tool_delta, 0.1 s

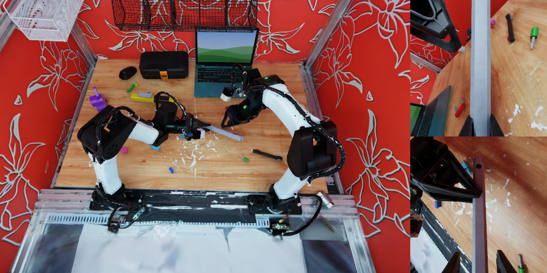R 89 718 423, -57 82 -9, 71 54 45, 36. L 15 781 445, 96 26 11, -11 71 -70, 19. Camera 869, 1 89 46, 100 -1 0

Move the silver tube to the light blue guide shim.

R499499503500500500499 L501499500500500500494
